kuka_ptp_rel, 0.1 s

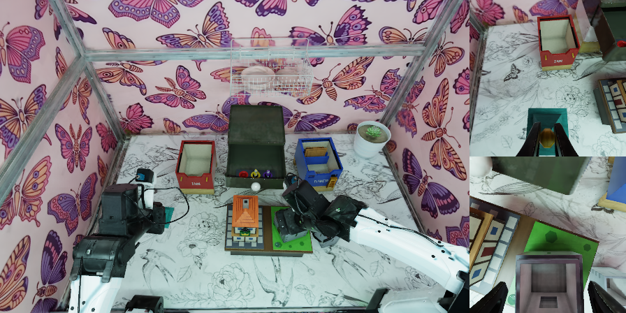R joints 47 77 61 -45 15 26, 253 -93 168, 49 17 -86, 31 -95 -1, 82. L joints -4 44 58 -56 2 3, 233 281 274, 74 -9 -66, -13 -99 -1, 13. Camera -123 71 906, 64 0 -77, -1 -100 -1

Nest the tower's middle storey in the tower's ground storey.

R: PTP_REL {A1 -0.03, A2 -0.16, A3 1.15, A4 -1.48, A5 -0.04, A6 -0.04}
L: GRIP(6.8)
